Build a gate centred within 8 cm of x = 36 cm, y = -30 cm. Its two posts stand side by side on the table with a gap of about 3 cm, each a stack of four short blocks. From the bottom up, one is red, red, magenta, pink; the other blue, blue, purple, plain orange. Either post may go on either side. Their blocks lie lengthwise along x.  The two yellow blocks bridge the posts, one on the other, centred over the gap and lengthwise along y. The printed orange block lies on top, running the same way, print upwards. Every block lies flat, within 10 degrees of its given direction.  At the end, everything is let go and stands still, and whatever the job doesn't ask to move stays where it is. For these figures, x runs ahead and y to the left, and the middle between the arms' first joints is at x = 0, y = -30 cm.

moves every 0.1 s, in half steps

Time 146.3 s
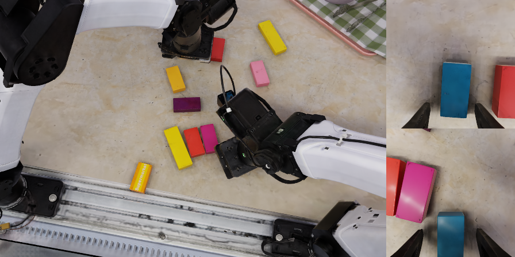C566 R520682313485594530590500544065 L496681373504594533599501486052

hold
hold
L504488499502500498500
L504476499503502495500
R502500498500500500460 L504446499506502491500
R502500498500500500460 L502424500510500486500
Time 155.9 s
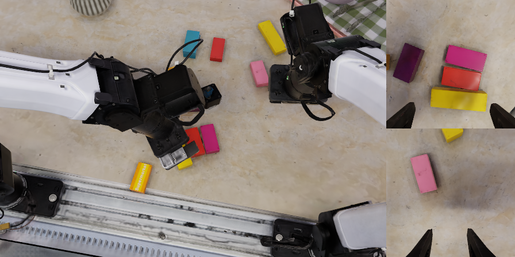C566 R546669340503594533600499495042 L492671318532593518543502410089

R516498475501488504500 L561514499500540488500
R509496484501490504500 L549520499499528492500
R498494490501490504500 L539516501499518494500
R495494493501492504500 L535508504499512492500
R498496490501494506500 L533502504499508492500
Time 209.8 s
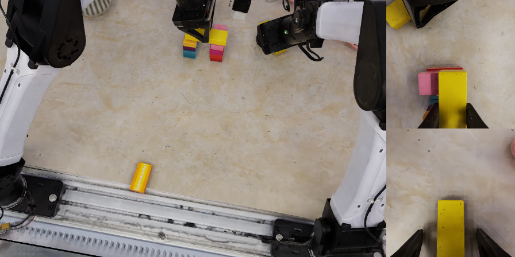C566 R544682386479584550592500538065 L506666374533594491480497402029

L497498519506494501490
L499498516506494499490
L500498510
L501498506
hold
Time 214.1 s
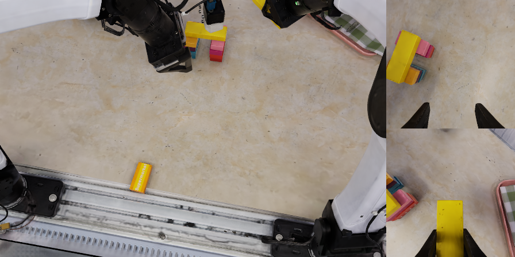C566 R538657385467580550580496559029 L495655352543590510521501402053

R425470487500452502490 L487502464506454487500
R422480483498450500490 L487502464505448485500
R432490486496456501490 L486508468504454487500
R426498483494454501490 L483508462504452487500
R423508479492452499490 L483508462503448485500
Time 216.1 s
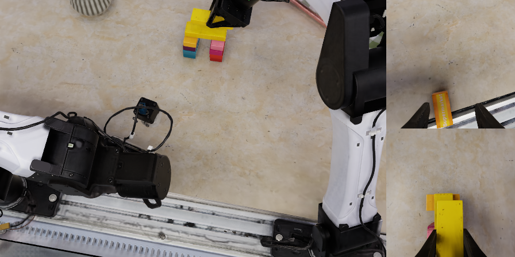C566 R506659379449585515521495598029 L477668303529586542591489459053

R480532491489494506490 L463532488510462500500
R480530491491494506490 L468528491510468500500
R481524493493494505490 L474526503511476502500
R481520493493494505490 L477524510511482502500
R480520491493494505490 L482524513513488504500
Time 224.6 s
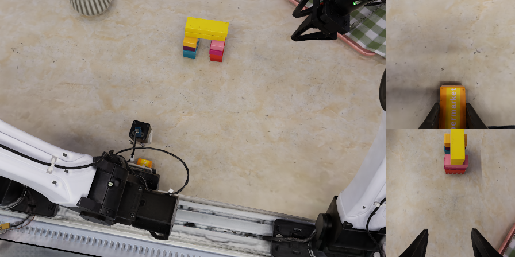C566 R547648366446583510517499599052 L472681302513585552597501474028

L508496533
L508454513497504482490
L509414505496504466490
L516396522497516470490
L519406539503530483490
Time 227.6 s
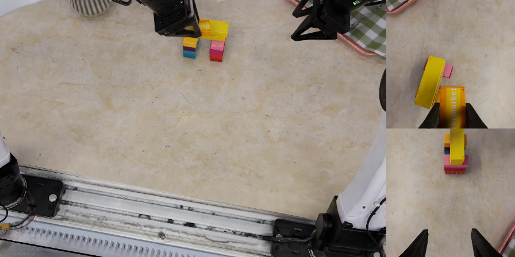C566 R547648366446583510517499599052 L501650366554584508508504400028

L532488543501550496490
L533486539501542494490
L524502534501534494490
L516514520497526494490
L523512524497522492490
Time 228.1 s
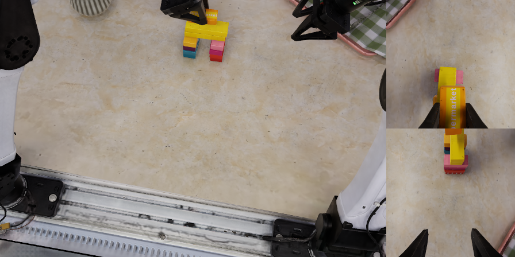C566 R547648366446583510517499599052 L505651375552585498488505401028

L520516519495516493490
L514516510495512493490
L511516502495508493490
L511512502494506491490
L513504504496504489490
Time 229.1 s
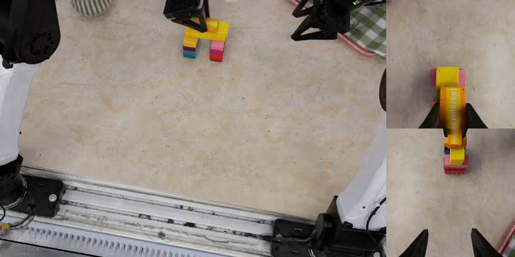C566 R547648366446583510517499599052 L505659375548587491484499401028

L514496508498502488490
L514496508500502488490
L514496508500502488490
L514496508500502488490
L514496508500502488490
L512496508498502490490
L507500505499502492490
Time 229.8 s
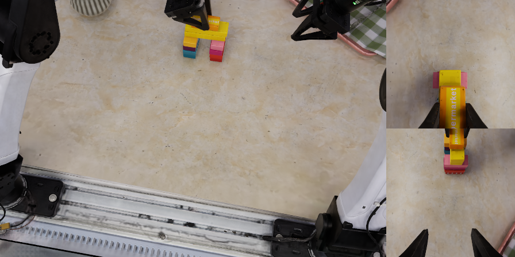C566 R547648366446583510517499599052 L507658376552585491483499401028

L504502501
L504498501
hold
hold
hold
hold
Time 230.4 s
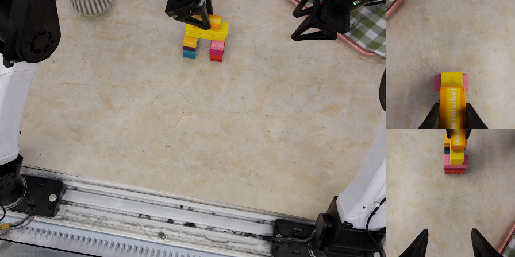C566 R547648366446583510517499599052 L507658376554584490482500402028

L498502498500500502526
L498502498500500502526
L498502498500500502518
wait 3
L500486500502500500500
L500470500506500497500
L500428500513500492500
L500388502520500484500
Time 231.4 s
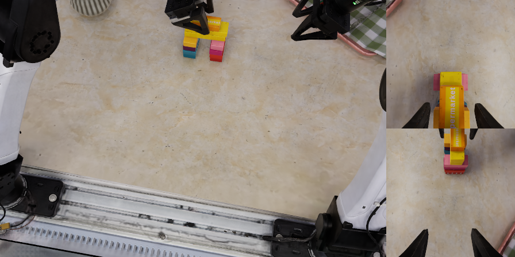C566 R547648366446583510517499599052 L507657376554584490482500402052

L474378492520500486500
L450380484516500487500
L445410486511500492500
L434450483505498495500
L436478481
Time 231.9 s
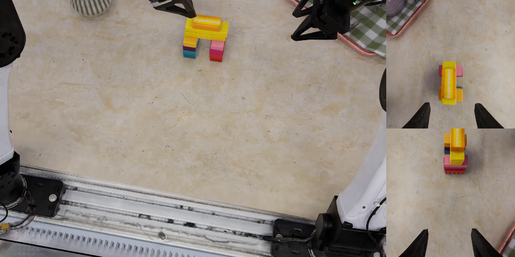C566 R547648366446583510517499599052 L498644374557582496483507402052

L437488475
L455472486507502493500
L466462492510502490500
L475462494510504490500
L477466494508502490500
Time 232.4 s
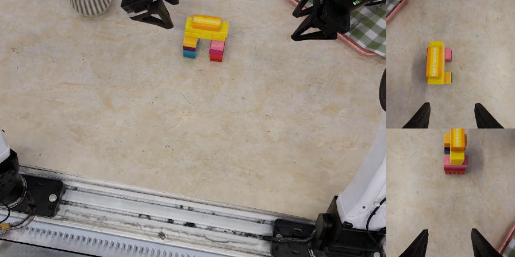C566 R547648366446583510517499599052 L489646370555583494483505402052

L481468495506502491500
L483470495506502491500
L487468496506502491500
L485468495506502491500
L485468497507500493500
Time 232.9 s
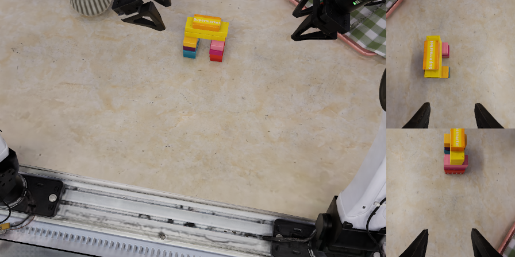C566 R547648366446583510517499599052 L485646369556583494483505402052

L487468496507500493500
L494468499507500493500
L498470498507500493500
L500470500505500493500
L500470500505500493500
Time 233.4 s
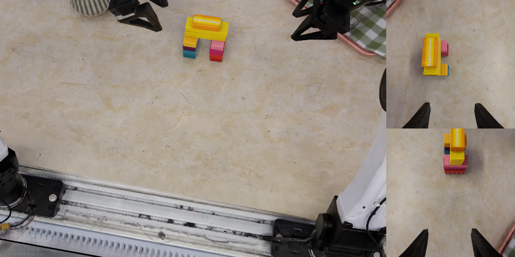C566 R547648366446583510517499599052 L483646369556583494483505402052

L500468500507500493500
L500470500505500493500
L500478500503500495500
L502492502
hold
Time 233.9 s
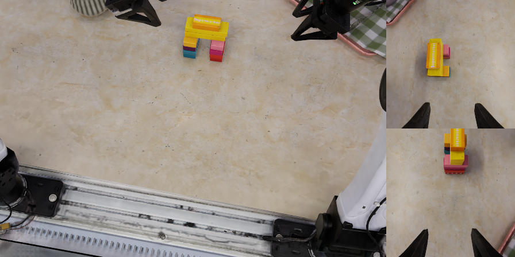C566 R547648366446583510517499599052 L483642369558581496483508402052

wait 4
L500506500
L500506500
L500506500
L500506500
L500506500
L500506498
L500504498
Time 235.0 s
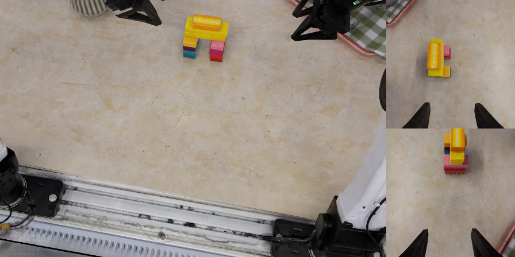C566 R547648366446583510517499599052 L484641369558581496483508402052

hold
hold
hold
hold
hold
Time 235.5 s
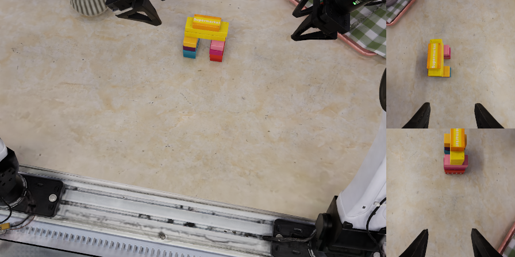C566 R547648366446583510517499599052 L484641369558581496483508402052

hold
hold
hold
hold
hold
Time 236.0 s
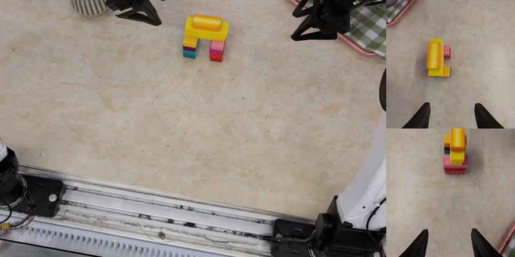C566 R547648366446583510517499599052 L484641369558581496483508402052

hold
hold
hold
hold
hold
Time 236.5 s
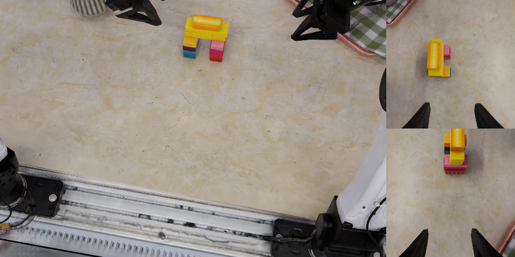C566 R547648366446583510517499599052 L484641369558581496483508402052

done
